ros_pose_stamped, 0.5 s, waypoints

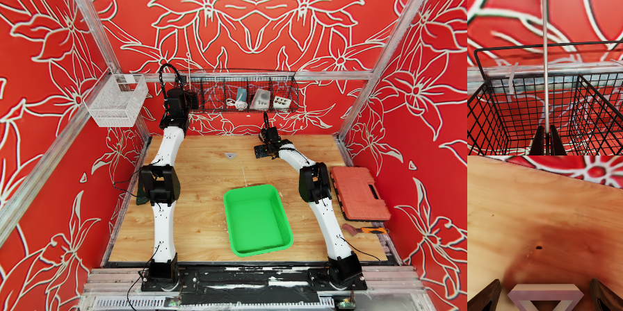R 621 -101 18, 59 16 -79, 26 -97 0, 92. L 689 264 355, 100 -8 -4, -8 -100 0, 3. Camera -130 67 873, 64 0 -76, 0 -100 -1
right_pose: {position: {x: 0.6213, y: -0.1014, z: 0.0180}, orientation: {x: -0.938, y: -0.123, z: -0.321, w: 0.043}}
right_gripper: {position: 0.0919}
left_pose: {position: {x: 0.6893, y: 0.2638, z: 0.3546}, orientation: {x: 0.720, y: -0.028, z: 0.693, w: 0.030}}
left_gripper: {position: 0.0033}

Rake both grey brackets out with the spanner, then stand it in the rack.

right_pose: {position: {x: 0.6213, y: -0.1014, z: 0.0160}, orientation: {x: -0.939, y: -0.123, z: -0.319, w: 0.042}}
right_gripper: {position: 0.0883}
left_pose: {position: {x: 0.6893, y: 0.2638, z: 0.3566}, orientation: {x: 0.721, y: -0.026, z: 0.692, w: 0.027}}
left_gripper: {position: 0.0000}
